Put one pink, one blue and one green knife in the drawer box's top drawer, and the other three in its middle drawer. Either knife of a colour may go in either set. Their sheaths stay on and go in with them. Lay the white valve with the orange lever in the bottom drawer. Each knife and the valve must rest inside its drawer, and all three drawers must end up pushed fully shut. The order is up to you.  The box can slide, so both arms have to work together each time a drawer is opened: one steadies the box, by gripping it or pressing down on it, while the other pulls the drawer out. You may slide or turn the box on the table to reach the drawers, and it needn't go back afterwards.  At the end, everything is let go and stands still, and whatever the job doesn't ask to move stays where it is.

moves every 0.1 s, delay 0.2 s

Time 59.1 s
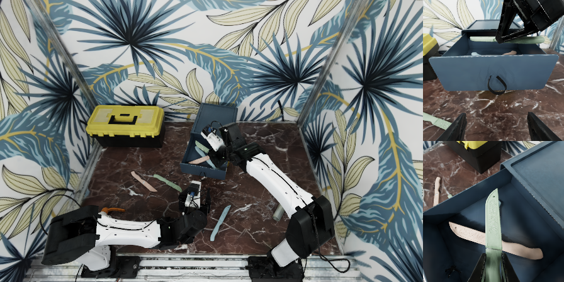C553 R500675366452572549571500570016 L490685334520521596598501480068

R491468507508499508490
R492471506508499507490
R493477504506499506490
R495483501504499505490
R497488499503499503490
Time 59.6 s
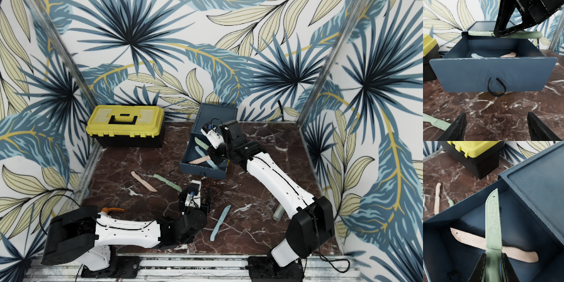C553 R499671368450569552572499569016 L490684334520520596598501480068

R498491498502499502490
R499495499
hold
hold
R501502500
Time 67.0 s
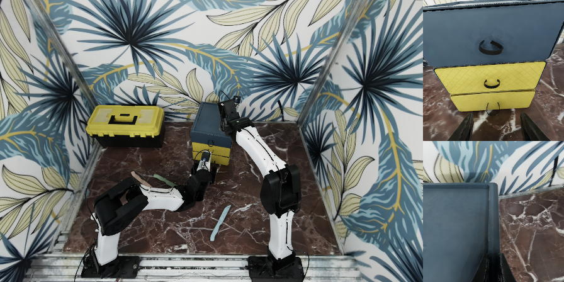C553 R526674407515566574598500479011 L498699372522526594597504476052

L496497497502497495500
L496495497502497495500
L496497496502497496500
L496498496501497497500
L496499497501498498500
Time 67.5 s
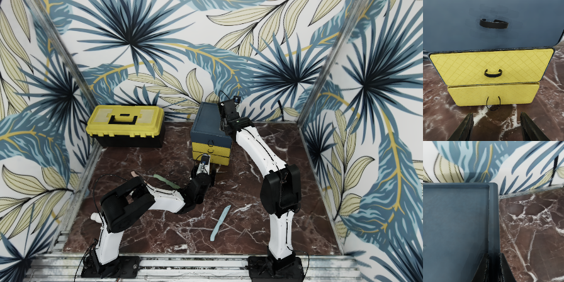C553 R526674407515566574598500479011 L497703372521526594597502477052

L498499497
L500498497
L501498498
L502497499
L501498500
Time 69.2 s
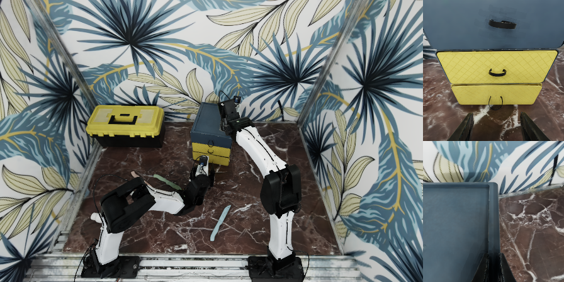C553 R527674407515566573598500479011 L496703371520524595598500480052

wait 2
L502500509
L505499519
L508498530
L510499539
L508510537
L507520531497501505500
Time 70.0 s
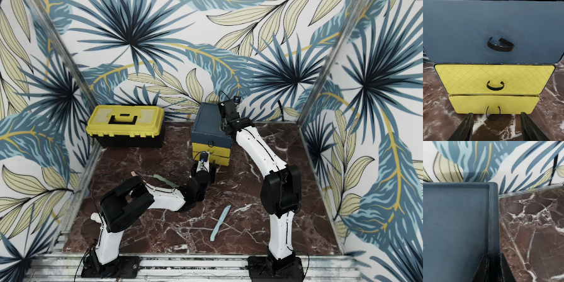C553 R527674406515566573598500479011 L498698376520522596598497480052

L507523524497502506500
L508520521497502505500
L505516515497502504484
L503515510498502504484
L502515506498501504491
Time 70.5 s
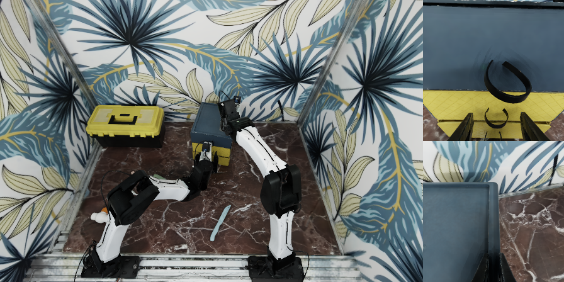C553 R527674406515566573598500479011 L500699386520522596598497480049

L502515506498501504500
L502515506498501504500
L502515506498501504500
L501514505498501503488
L500509503499500502488
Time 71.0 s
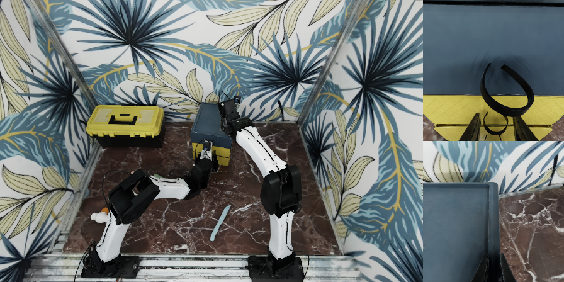C553 R527674406515566573598500479011 L501700387521522595598498479036

L501503501500500501493
L500502501500500500495
L501502501500500500495
L501502501500500500495
L500502501500500500505
L500502501
L498502491
L496502482
L493503465
L488503450
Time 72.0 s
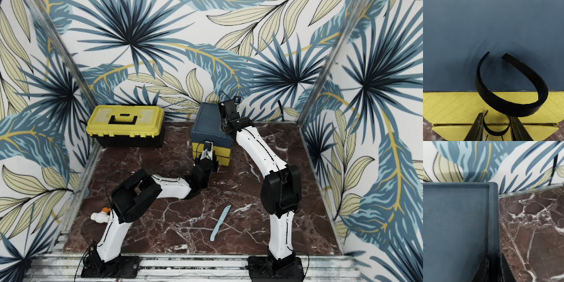C553 R527674406515566573598500479011 L500702388520523595598500479029

L485503438
L485503435497499501500
L484503435497499501500
L484503435
L484502436
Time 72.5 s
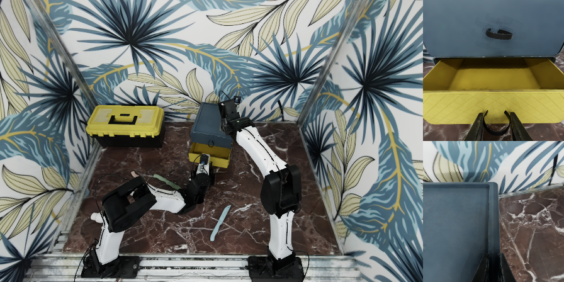C553 R527674406515566573598500479011 L497702370521522595598500479029

L485502438
L486502447
L487502455
L489501471
L491501481
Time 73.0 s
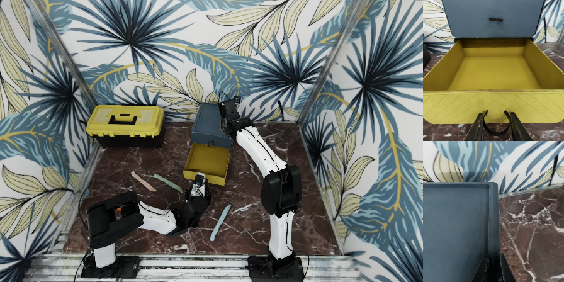C553 R527674406515566573598500480011 L493702349520523595598500480029

L493501489498500501525
L493501490499500501525
L493500490499500500515
L493497492
L495495495
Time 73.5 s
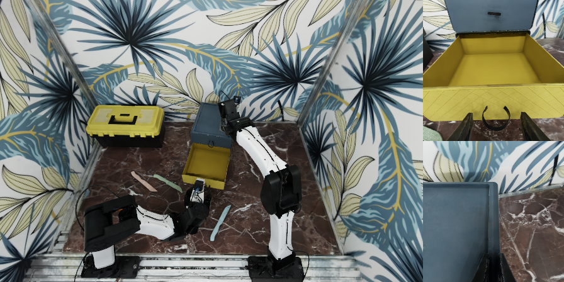C553 R527674406515566573598500480011 L492703345520524595598502479053

L497492498501499497500
L498495500
L498498500
L497499489
L495498479
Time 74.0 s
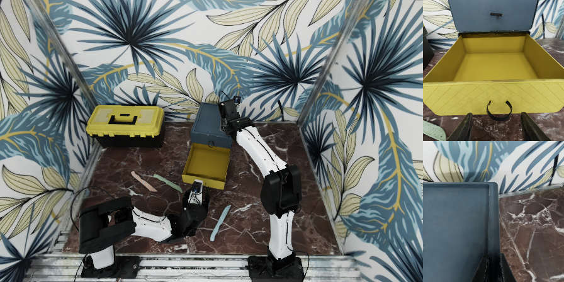C553 R527674406515566573598500480011 L491702343520525595598501479053

L492497467500499499500
L488497463499497500500
L472501481494487501500
L455507500489477503500
L441513517485469503500
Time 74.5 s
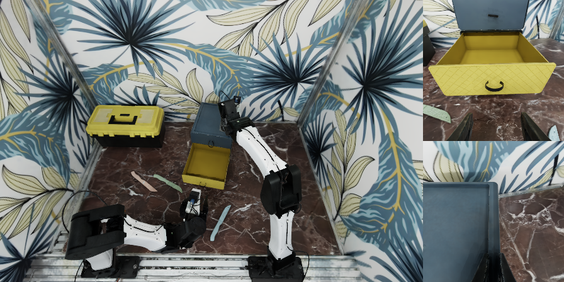C553 R527674406515566573598500480011 L490701333522524594597499477053

L434515523483465503500
L428518522481464503494
L426519518480464503494
L427520516478465501494
L430522513477466499500
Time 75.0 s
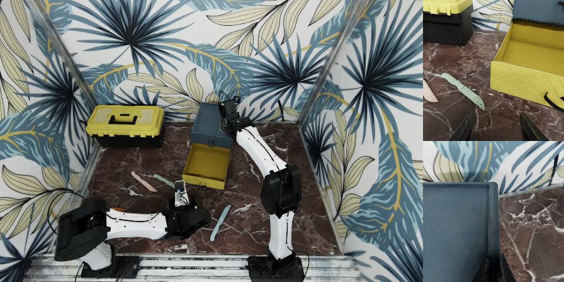C553 R527674406515566573598500480011 L471702339488540591599494516050

L431523512477466497500
L435523510477467495500
L440521509478468493495
L445520508480470492495
L456518505482476493500
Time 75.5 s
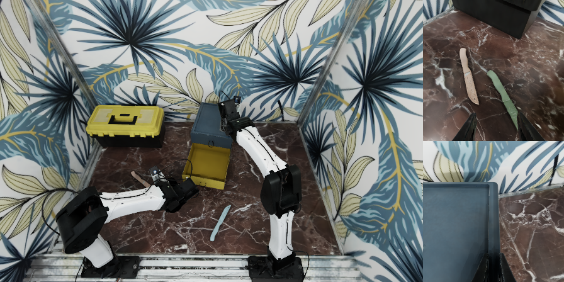C553 R527674406515566573598500480011 L445705349456560567580493560044

L466516502485481494500
L481513497488490496500
L492510495490495499500
L497508494492498500500
L498507495493499501500
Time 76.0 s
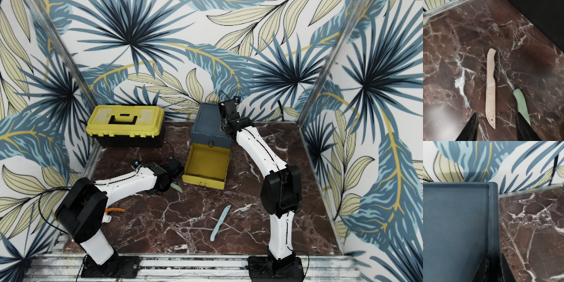C553 R527674406515566573598500480011 L431708353447572545560494580041

L497506496493499502500
L497506496494499502500
L497505497495499502500
L497503497496500501500
L498501499
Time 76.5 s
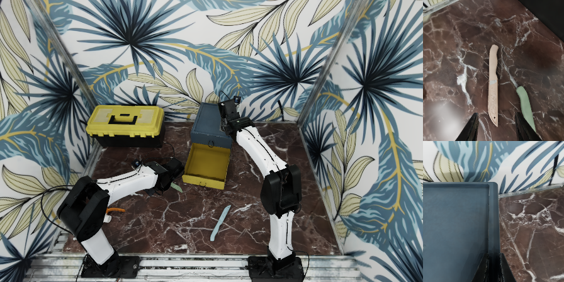C553 R527674406515566573598500480011 L431710352447574541559497581041

hold
hold
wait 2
R500500500500500500530 L494507504
R500500500500500500530 L489514509
R500500501500500500523 L480525515501502501500
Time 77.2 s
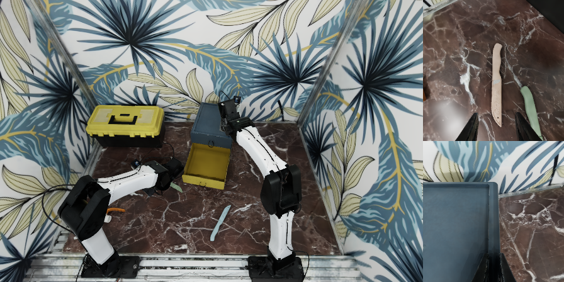C553 R527674406516566573598499480014 L430710352446575539558500581041

R498500502 L475535517500504501500
R498490500 L477537518501505501500
R497481498 L482534521502506500500
R497471496 L492527519503506499500
R497461498 L497523515504505498500
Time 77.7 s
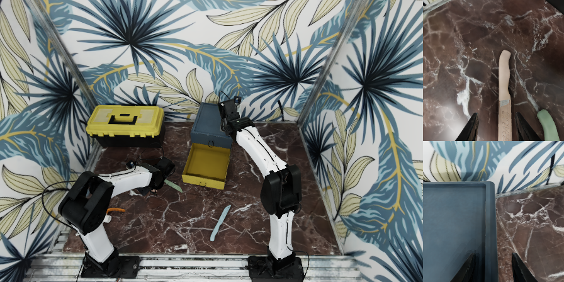C553 R527674405517567572598499479039 L420720356445575537558503582041

R496461488504502502500 L500520511504504498500
R495466475503503502500 L499519508503503499500
R492478453500505502500 L500514506502502499488
R492476438500507503500 L500509503502501499488
R494478430502510504500 L500505501502501499464
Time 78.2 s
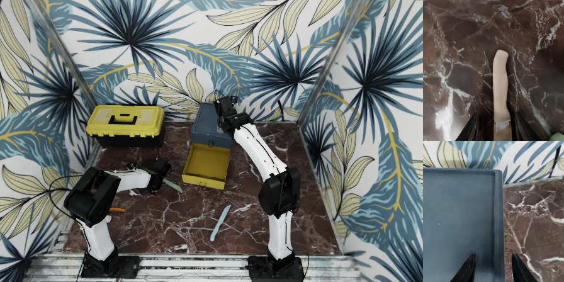C553 R523671397514574566598496482039 L418729360446575539561502579038

R496482432503512505500 L499504499501500500470
R498495435502513505500 L499505498500500500483
R498504438502513505500 L499504498500500500483
R498511441501514505500 L499493498500500500483
R496513443502514506500 L499481497
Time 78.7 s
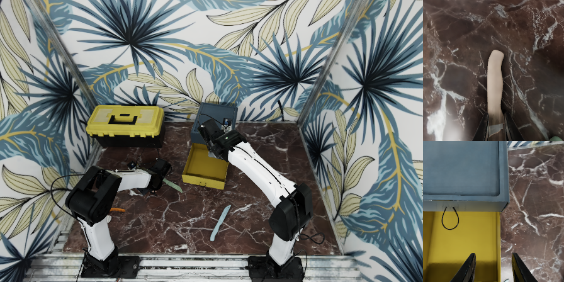C553 R515675366516582555598495480039 L418729361447574541561500579018

R495514446503514507500 L506464498500505500490
R495517446503514507500 L513447500501509500490
R494519448503514508500 L533432505503520500490
R492521449503514509500 L551428508503530500490
R491525449502513510500 L563430506502538501490
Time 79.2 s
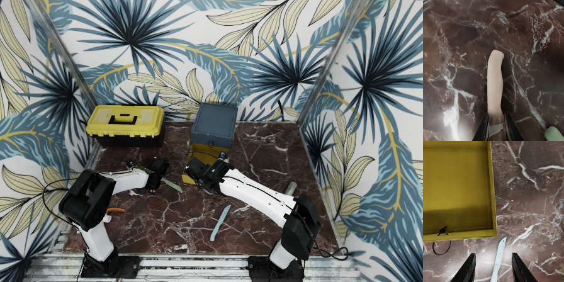C553 R512689336521587544596491473039 L418722360448575542565502576018

R489528449501513511500 L565434503502541502490
R488529451501513512500 L566437501502541503490
R485530454501513513500 L569439500504542503490
R484524465502512513500 L573440499505542502490
R484519474502511512500 L575441496506542501490
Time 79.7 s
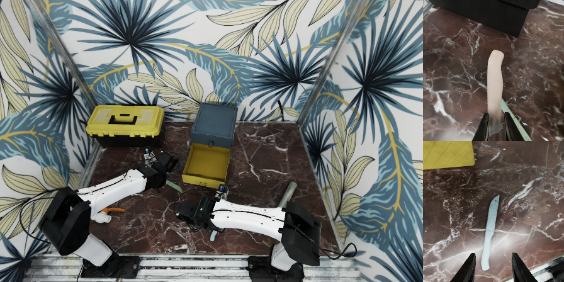C553 R510703313524589538594489467039 L439702361470574561590500544018

R484509489502509510500 L577441495508542499490
R487502499503506508500 L580441494509542498490
R489497506503504507500 L580443494510542496490
R490495507504503506500 L582443496510542494490
R491495507504502505500 L579454501509543494490
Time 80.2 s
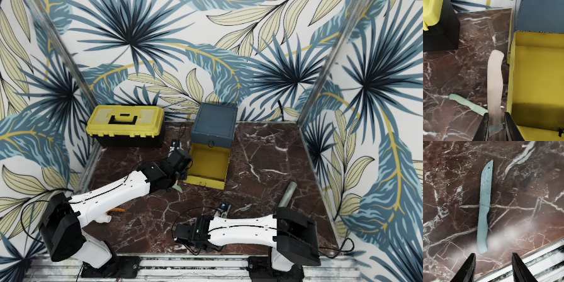C553 R508712300521592534591494459039 L469685359506571570599503488018

R491495508504502504500 L576465504507544494490
R492495507504501504500 L559489514504543496490
R493494507503500503500 L543505522502541497490
R494494506503500502500 L525511527502534497490
R496495505 L518509525503528496490
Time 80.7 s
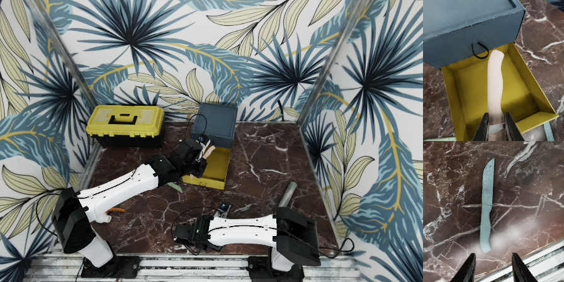C553 R507712300519592534590497457039 L493679360541570558581501442018

R498497503 L520492513505521494490
R500499502 L522476506507515492490
L522468503508510491490
L519467504508506491490
L516471505507504492490
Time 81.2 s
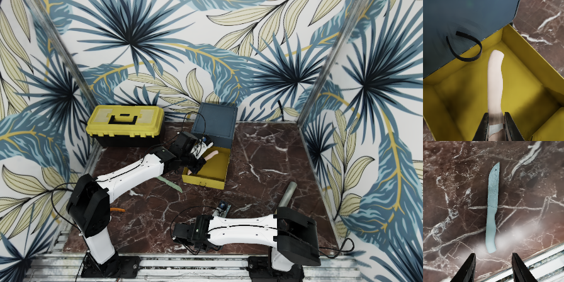C553 R506711302518591537590500457039 L493691367550575543566500425018

L515472505507504492490
L513475504506503493490
L509482502505502495490
L504489499503501497490
L502493498
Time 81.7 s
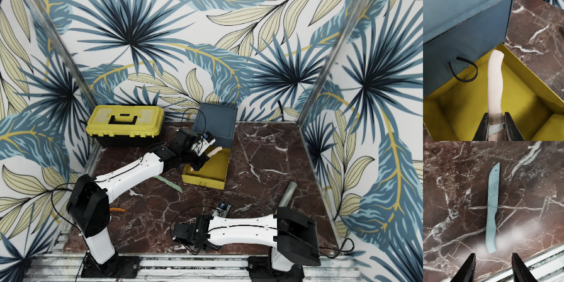C553 R506711302518591537590500457039 L497686369556570544563499422018

L499494499
L498495499
L498496499
L498499499
L498501499
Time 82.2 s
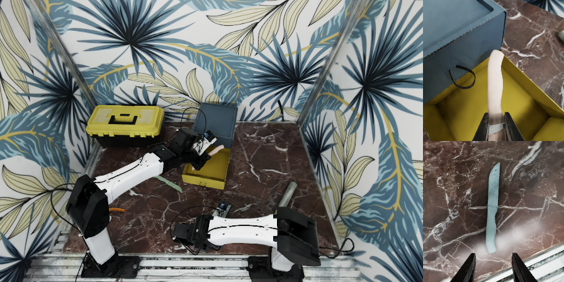C553 R506711302518591537590500457039 L498684369557568545562500422018

L498503499
L498504499
L499504499
L498504500
L499504499
L499504499
L499504499
L499503500
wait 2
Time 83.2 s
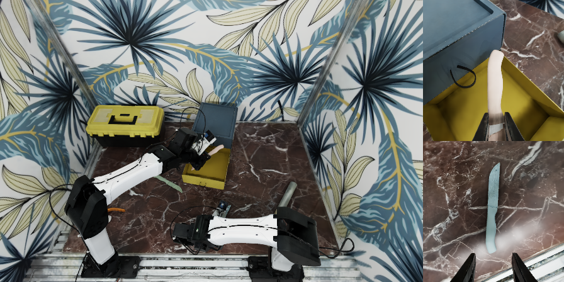C553 R506711302518591537590500457039 L498683368558568546562500422018

hold
L501507501498504503490
L502514503497508505490
L502527503494508508490
L503539503491507511490
R502507504 L500548502489504513490
R504514510500501500500 L498549501489502514490
R507526517500502500500 L497541500490501512490
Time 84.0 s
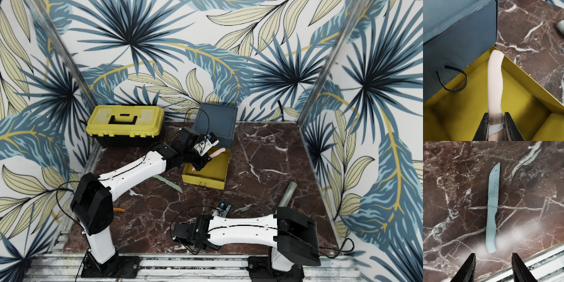C553 R506711302518591537590500457039 L499689368556573539557501418018

R511537522 L497533501492501511490
R510540521500501500500 L497522503495500508490
R506538520 L498516503497500506490
R500531514 L498512502498500504514
R497526510 L499510502498501503514
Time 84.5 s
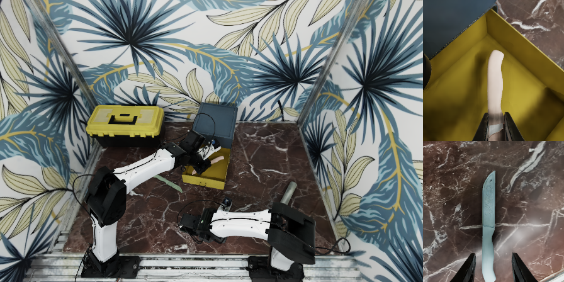C553 R510720309520591535588499453039 L498700368548582532556499417018

R498524506 L500510502498501503512
R500523505 L500510502498501503500
R502518503501499500490 L499497502501500499500
R502512502501500499490 L498484500503500495500
R502508500501500499465 L498463500508500488500
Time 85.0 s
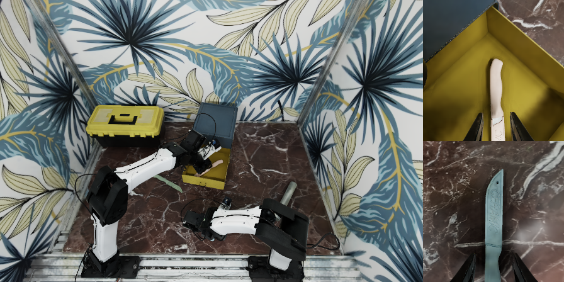C553 R510728312518592536589501454039 L499700369547583531556500417030

R503507500500500499470 L500445499512500482500
R504506500500500499485 L488438501512493483500
R504506499500500499485 L476439506511484486500
R504495499500500499485 L458459507503474494500
R504484499 L445479507496466501500
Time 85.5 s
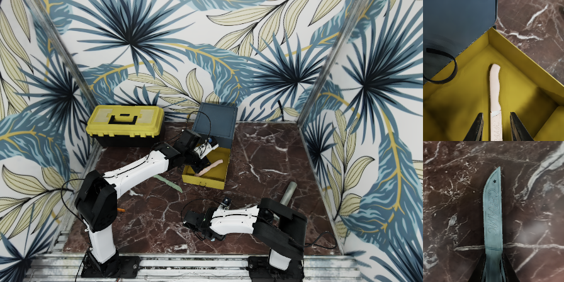C553 R510729313517592536589501454016 L497690368554575538557501418030

R502467498501497498490 L437496505490461505500
R500451498501495498490 L433506501486458507500
R491432496504485499490 L435510497485457507500
R488423491506476498490 L438508495486456506500
R488419488507469496490 L444508493487455504505
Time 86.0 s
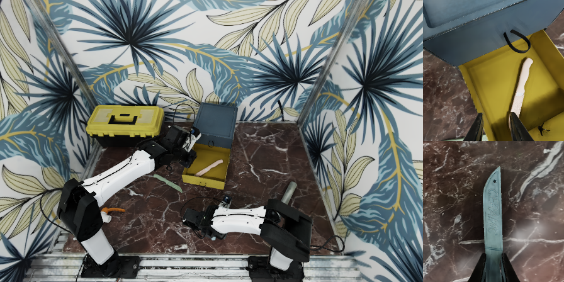C553 R510725313518592535589500454016 L482684370537578551581500441030

R490419490508466494490 L447513491487455503505
R491423506507464494490 L451520489485455501500
R491427519506462494490 L454527488484454501500
R491439539502462495490 L459530488484454500500
R491450554500463495490 L463529487485454499500
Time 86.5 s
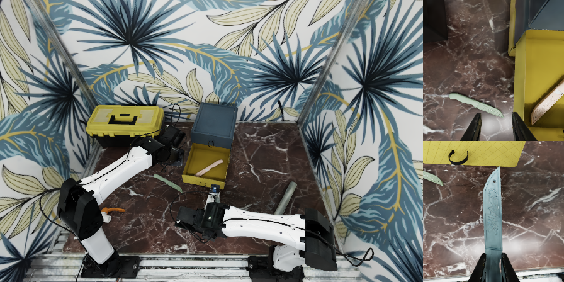C553 R501693311500588547600504492016 L462690368505589545600498492035

R490466562497463496490 L467527487486454497500
R484479563495460497490 L470524488488454496500
R481494564495458498490 L474524488488454495500
R481501564496458500490 L479524488489454494500
R482507561499459503490 L482524487489456493505
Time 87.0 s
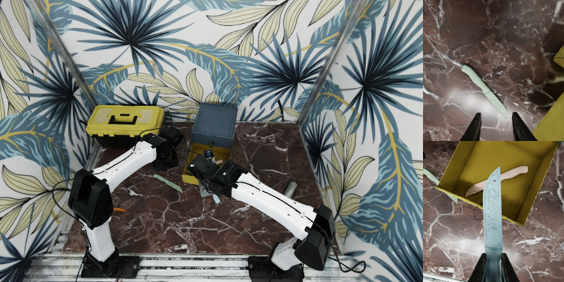C553 R502679337491590542597497526016 L451701366489596527590499543035

R483508558501461505490 L484523486490457492505
R482505547502466506490 L487519487491463493500
R482500539503471507490 L489516487492468494500
R481492523504479507490 L492512488493479496500
R482487511504486507490 L494509488494486498500
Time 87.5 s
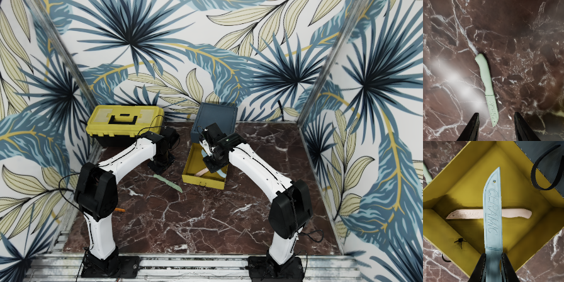C553 R504688361482594529581497559016 L446708365489598513560496580039

R483485504504491507490 L494507488494492500500
R485485503503494507490 L494507488494494501500
R486486503503495507490 L493506489495496502500
R486486503503496507490 L493506489495496502500
R489489503503497506490 L493506490495497502500
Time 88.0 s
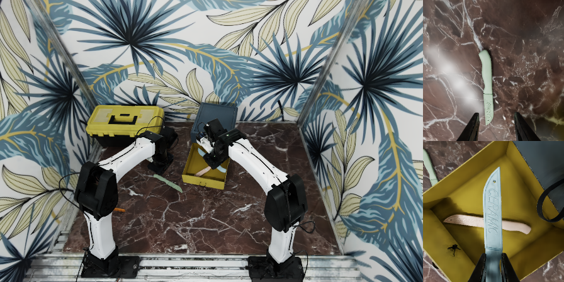C553 R502688364478594527573497569016 L446709365492599511550495586039

R493492502502499504490 L494506491496498502500
R496495501 L496504493497499501500
R498496500 L498502496
R500497500
R501498500
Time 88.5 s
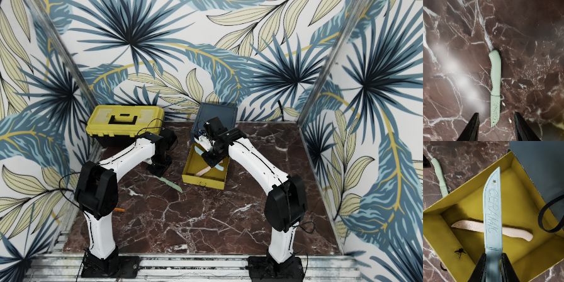C553 R499686365472592528571500571016 L445711362490599506547499588039

R501498500
R501498500
R501498500
R501498500
R501498500
R501498500
R501498500
R501498500
R501498499
R500508500 L501511500502500503500
R500518500500500499490 L501522500503499505500
R501530500 L502536501505499508500
R502540499497500498490 L503543504507499510500
R502540500498500498490 L503540508507499509500
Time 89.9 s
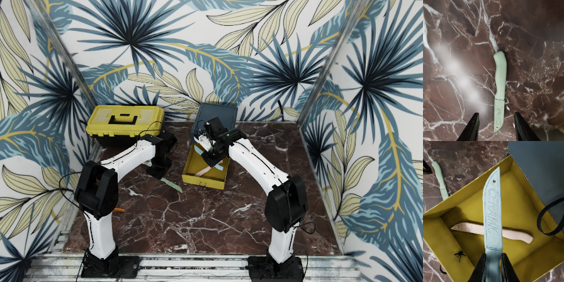C553 R499686366471591530571500570016 L444713361489599505547501588039

R500536501 L500532511507499506500
R499534501499500498490 L497522514508499503500
R500533501 L496517513507499502500
R500525502 L498512510505499502490
R501523501497500498490 L498508508504500503490
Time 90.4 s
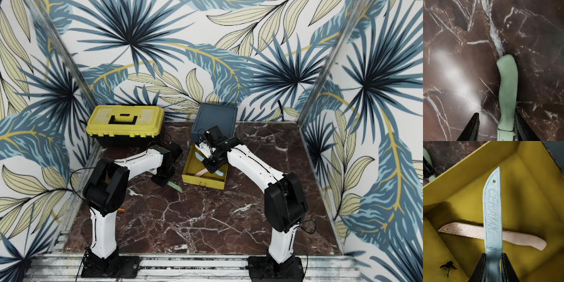C553 R499697365472592528571500570016 L444728360481598508546502589039

R501521499497500497490 L497504507503500503494
R502521498496500497490 L497504505502500503500
R502521498496500497490 L497504505502500503500
R503521498496500497490 L497504505502500503500
R502520497496500497517 L497504504502500503470
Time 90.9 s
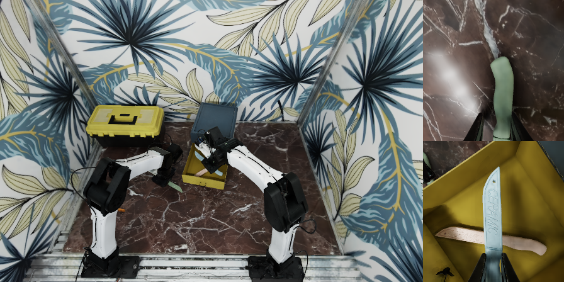C553 R499698366471591530571499570016 L444730361481598510546500589030

R502514496497500498517 L498504503501500502470
R501506498499500499514 L500504502501500501486
L500504501500500500486
L500503501500499500486
L500503501
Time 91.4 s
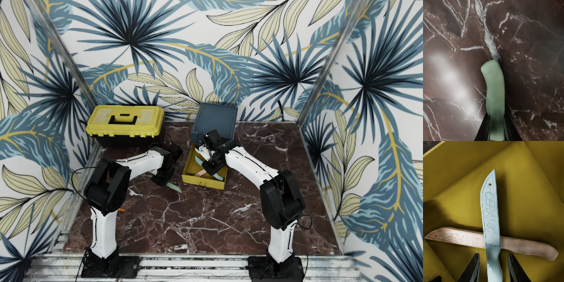C553 R499704365473593527571500570031 L443730361479597511547500589015

L500504501
L500503501
R500487499 L500493501
R500475500501500501500 L500482501
R500457500502500502500 L500470502501505500490
R499442502505500504500 L501457503501511500490
R509431501506506506500 L501454502501522500490
R519424500507512507500 L501451502502531500490
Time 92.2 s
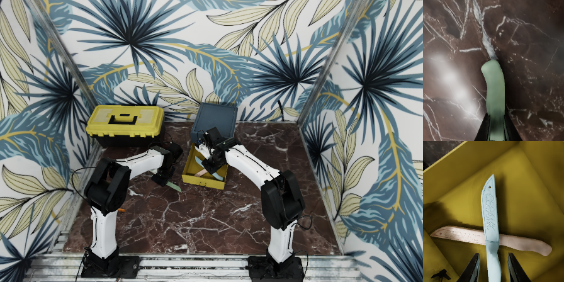C553 R499701366474593526571500570031 L443729362479597511547500588015

R534423505509523508506 L504449503503538500490
R547426515510531508506 L506451503504541501490
R555436527512537507507 L512451502504542502490
R557443537514538507500 L517449501504543502490
R557454545516539506506 L524443503506543502490
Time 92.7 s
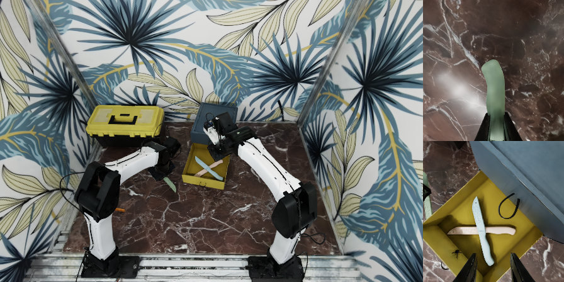C553 R507675370473587542584500554037 L444717364482596520575500566015

R557459551517539506500 L532435505507544501490
R555469556519538504505 L539427507509544499490
R552480561519537503500 L542423506510544498490
R543492553516531501500 L543423503510544498490
R535495546514526500500 L545423500510544497490
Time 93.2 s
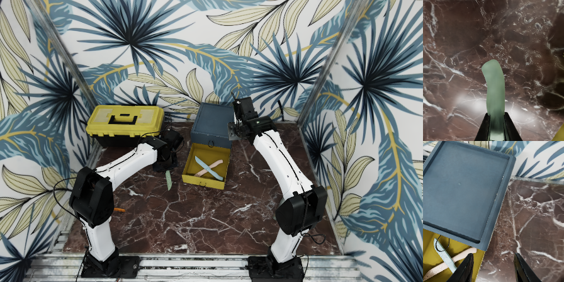C553 R529662387495577564600499508045 L452703367490595530597503523015

R522488530512517500500 L547427498509544496490
R512481519511510501500 L548431497509544495490
R507479511509506501500 L550443495508545495490
R504480509508504501500 L553456494506545496490
R504482507507503501500 L558474491505545496490
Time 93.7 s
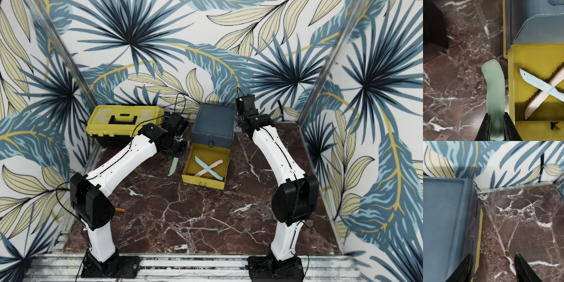C553 R539666398512572569599498485046 L467681372507590542598502479015

R503483507506502501500 L562483490505546495490
R503485505505502501500 L564493487504545493490
R503490503503501500500 L566496489505543491490
R502496501 L559494490506537489490
L553490491506532488490
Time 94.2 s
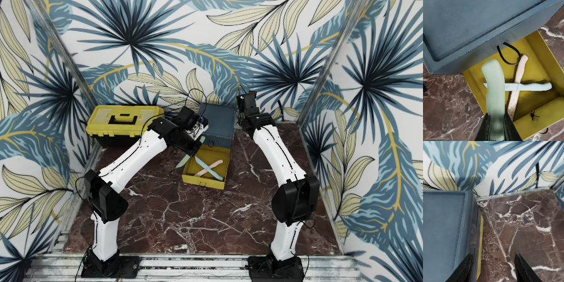C553 R540662401513567573598500482046 L487677372530589535574503432015

L538481493506523489490
L528474495506515489490
L520471495506510490490
L517471494505508490490
L516471494504507490490
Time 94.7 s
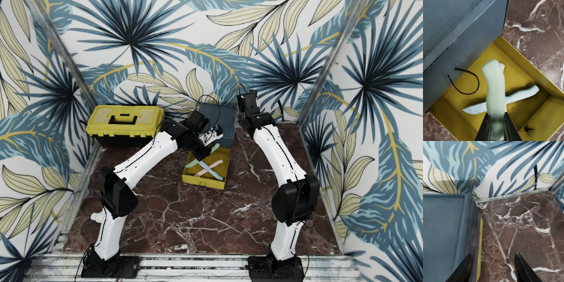C553 R540661401514567573598500481046 L498683371540588526554501416015

L515472494504507491490
L513473494504506492490
L509477496503504493490
L504484497502502496490
L500487498502500497490
